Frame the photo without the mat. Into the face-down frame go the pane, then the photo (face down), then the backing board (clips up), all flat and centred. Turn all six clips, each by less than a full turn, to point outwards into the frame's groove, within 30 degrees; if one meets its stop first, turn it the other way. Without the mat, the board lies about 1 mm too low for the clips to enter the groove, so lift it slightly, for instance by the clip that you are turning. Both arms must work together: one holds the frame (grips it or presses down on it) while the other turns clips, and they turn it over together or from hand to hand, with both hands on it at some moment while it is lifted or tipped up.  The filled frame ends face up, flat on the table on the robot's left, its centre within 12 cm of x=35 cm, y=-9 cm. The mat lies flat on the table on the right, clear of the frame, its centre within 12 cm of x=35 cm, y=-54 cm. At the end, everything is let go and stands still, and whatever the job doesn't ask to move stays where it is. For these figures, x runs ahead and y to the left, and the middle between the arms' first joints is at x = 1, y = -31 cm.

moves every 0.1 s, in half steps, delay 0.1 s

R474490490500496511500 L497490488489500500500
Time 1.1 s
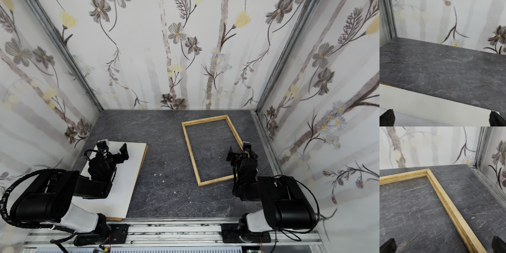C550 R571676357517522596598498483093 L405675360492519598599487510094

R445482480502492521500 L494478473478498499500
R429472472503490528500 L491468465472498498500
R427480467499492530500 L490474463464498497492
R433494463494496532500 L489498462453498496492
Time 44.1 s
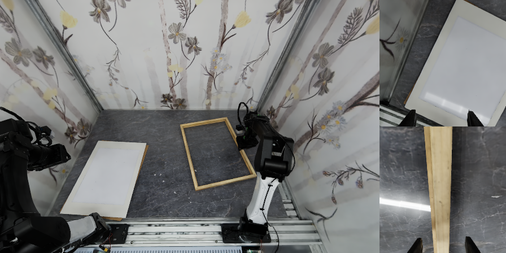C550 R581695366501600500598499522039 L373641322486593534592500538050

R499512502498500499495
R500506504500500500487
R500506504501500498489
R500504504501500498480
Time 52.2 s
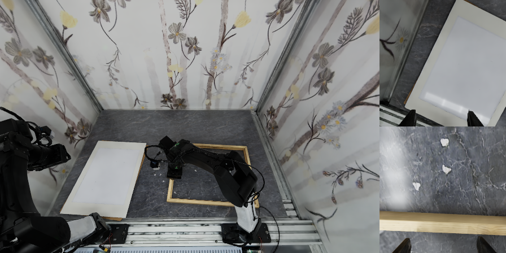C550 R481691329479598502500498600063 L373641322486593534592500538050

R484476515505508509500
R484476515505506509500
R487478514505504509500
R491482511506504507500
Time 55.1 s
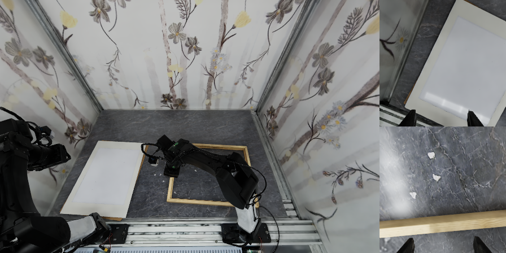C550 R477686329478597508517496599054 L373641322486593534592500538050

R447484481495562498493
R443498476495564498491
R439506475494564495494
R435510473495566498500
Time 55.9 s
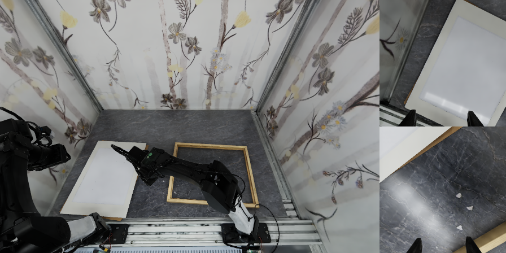C550 R455681319481597517564499576040 L373641322486593534592500538050

R430520471500568504500
R434524472502566505500
R435526475502566505500
R440530477503566508500
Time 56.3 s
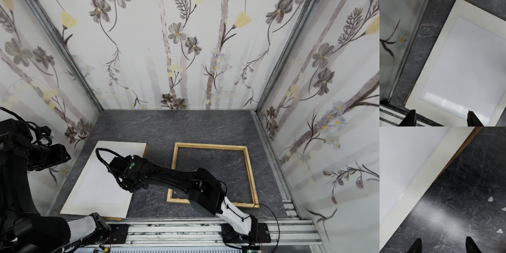C550 R442683313482596522583503555040 L373641322486593534592500538050

R447530481503564508500
R472528489503550503500
R478528495503546503500
R484528497505544504500
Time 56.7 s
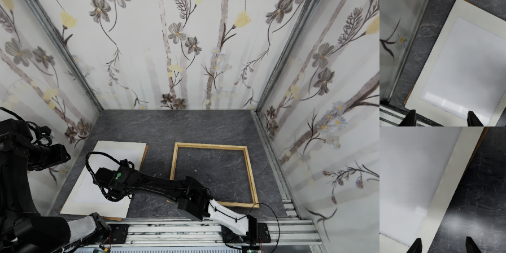C550 R433685308483595526594508533040 L373641322486593534592500538050

R479528497506542507500
R484534497506538507500
R486534496504534506500
R487530501506532507500
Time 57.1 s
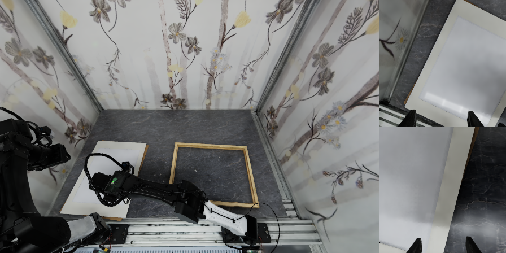C550 R430688307484594530598512515040 L373641322486593534592500538050

R484530506506530507500
R486526507506524505500
R488526508507524508500
R490526507507524508500
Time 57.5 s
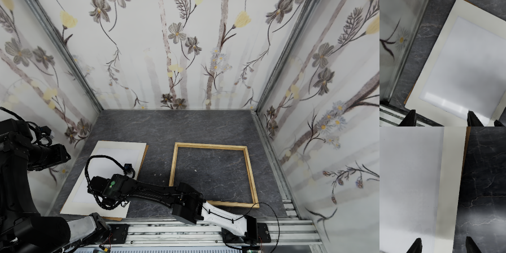C550 R429690306485594532599515503040 L373641322486593534592500538050

R492526507506520505500
R495516506506514505500
R494512508507510503500
R497512507506506501500
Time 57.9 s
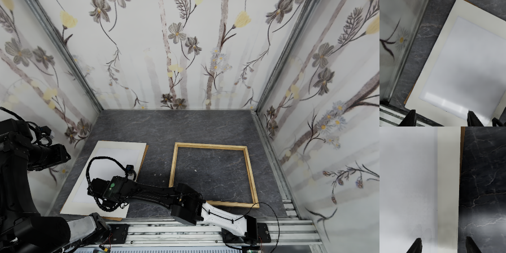C550 R428693306485593533598517496040 L373641322486593534592500538050

R495504506506504501500
R495502506506504501500
R496504505
R496504505
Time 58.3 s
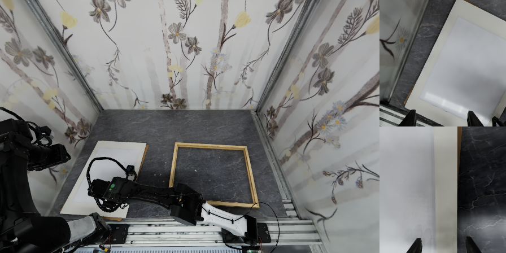C550 R428693307485593535598518494040 L373641322486593534592500538050

R497508503
R498508504
R502508501
R503504499
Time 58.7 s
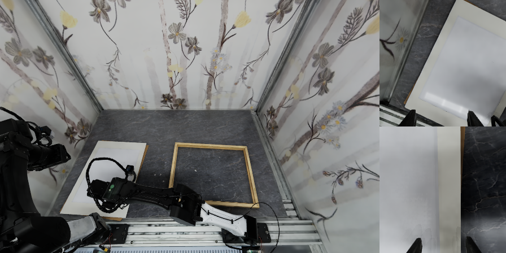C550 R427693307485592536598518493040 L373641322486593534592500538050

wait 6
R500502500
R498504499
R500510500499498497500
R501516498
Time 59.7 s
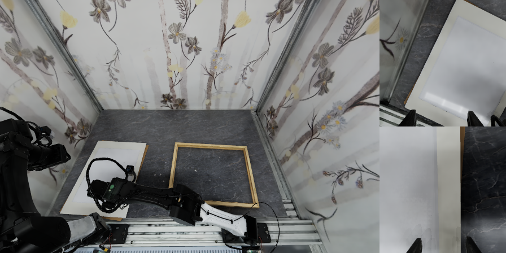C550 R427694307486592536598518493040 L373641322486593534592500538050

R503518499498498495500
R503520499
R504524500498500495500
R505522498
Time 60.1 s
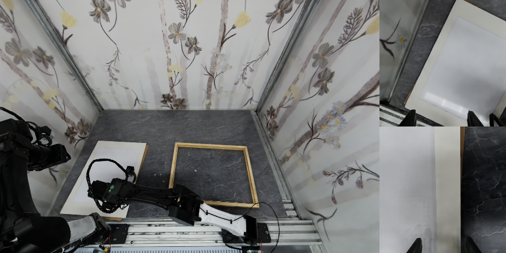C550 R427696307487592536598516493040 L373641322486593534592500538050

R505516498500500496500
R503512499
R503510499
R503506499
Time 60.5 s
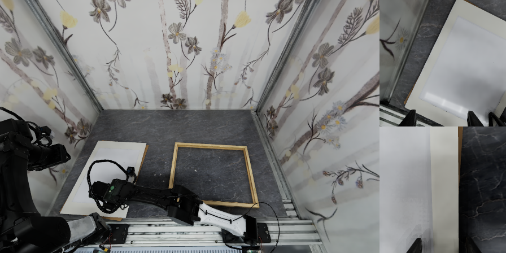C550 R428698307489593536599515493040 L373641322486593534592500538050

hold
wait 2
R503500499498498499490
R503500499498498499490
R503502499498498499487
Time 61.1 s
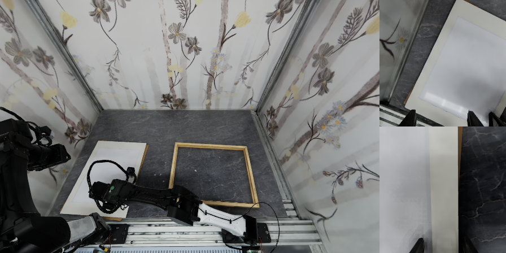C550 R428699307489593536599514493036 L373641322486593534592500538050

R503502499498500499492
R503500499498500499491
R501500498500500500494
R498480499500500504495
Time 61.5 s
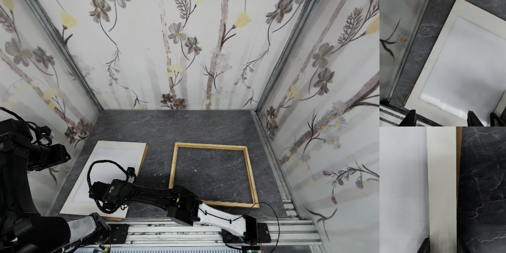C550 R428699307489593536599514493024 L373641322486593534592500538050

R496460500501500507495
R493438501501500512505
R490420502502500516500
R490420502502500516500
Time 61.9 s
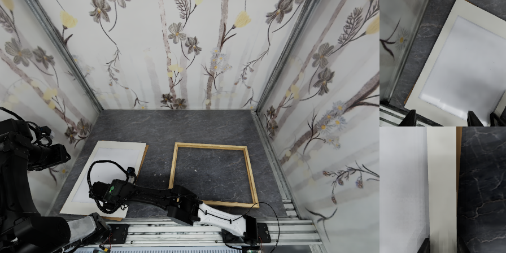C550 R428698307489593536599514493024 L373641322486593534592500538050

R488426501502498516500
R489438500502498514500
R489452500501498512500
R487456501501498512500
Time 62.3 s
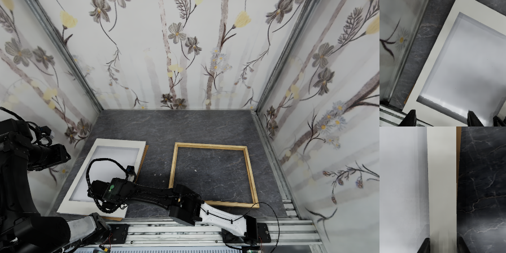C550 R428694307487592536598516493024 L373641322486593534592500538050

R484454502501500512500
R484454502501500512500
R486458502501500512500
R494472499501500507500
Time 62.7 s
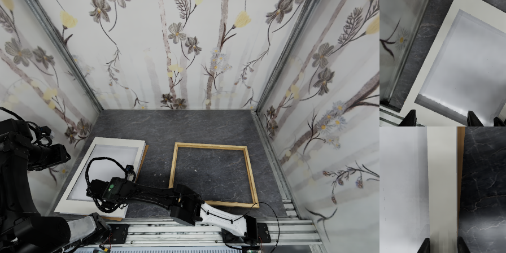C550 R427691307485592537598519494024 L373641322486593534592500538050

R498490499
R501506498
R502518501
R502518501
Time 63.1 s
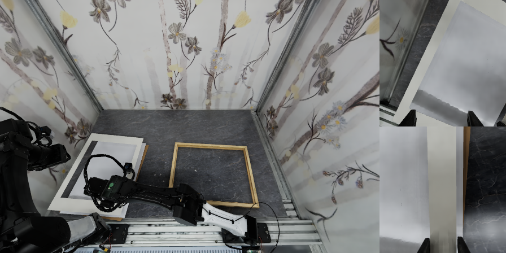C550 R426686307481591537597523494024 L373641322486593534592500538050

R502518501
R501518498
R501518498
R502516501
R502514501
R502514501
R501512498
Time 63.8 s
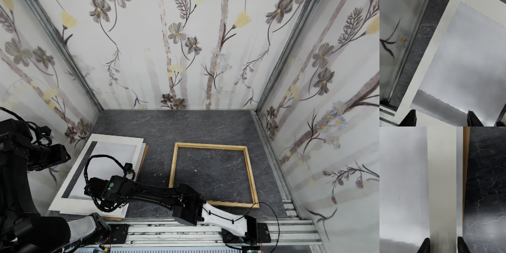C550 R426687307482591537597522494024 L373641322486593534592500538050

R501512498
R500510500
R502510501
R502506501
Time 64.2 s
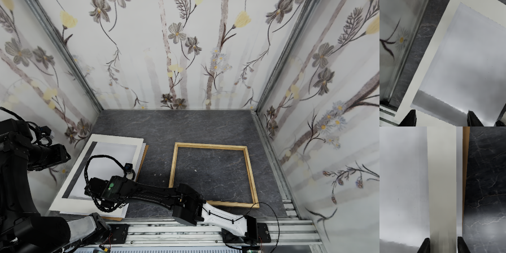C550 R426688307482591537597522494024 L373641322486593534592500538050

hold
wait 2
R521508503497504492500
R541518506497508483500
R569514512496514485500
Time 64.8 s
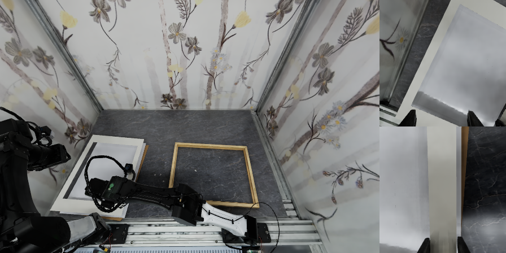C550 R427689307483591537598520494024 L373641322486593534592500538050

R593506518497522488500
R586484523498524495500
R567438532504526511500
R570430534505528513500
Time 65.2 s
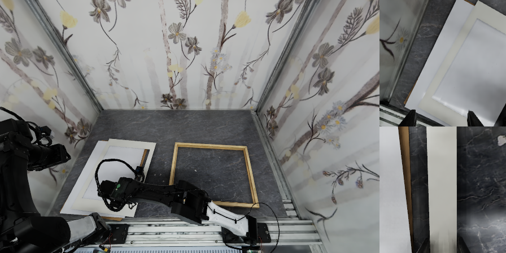C550 R440697308497594535599508486024 L373641322486593534592500538050

R567440530506526511500
R566446534506528511500
R564452538508530512500
R566458534507528510500
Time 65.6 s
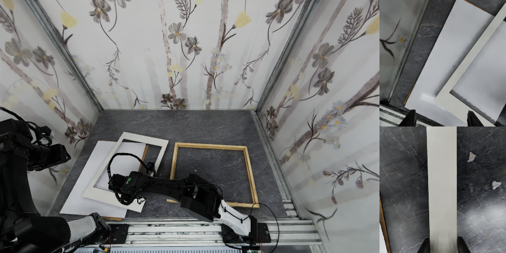C550 R452694312500594534596509475024 L373641322486593534592500538050

R570458538508530510500
R571458541508530510500
R568458539509528509500
R571460543509530509500
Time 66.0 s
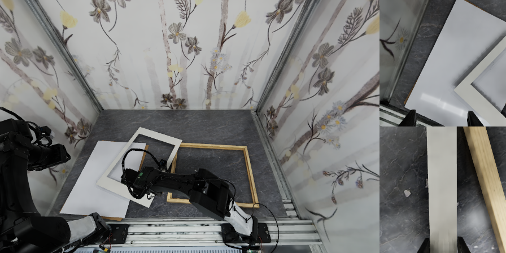C550 R464693316505594533592509462024 L373641322486593534592500538050

R574462544510530507500
R571466541510528507500
R573466546511530505500
R574466549511532505500
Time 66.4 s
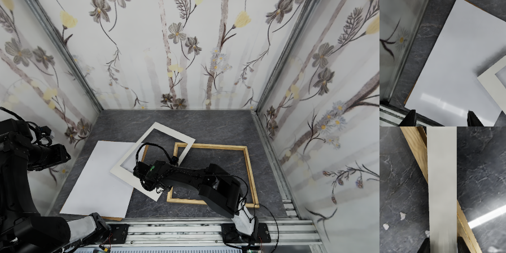C550 R475692321508594533586510450024 L373641322486593534592500538050

R569468546509530504500
R574468549509530504500
R576468550510532502500
R572470545510528502500
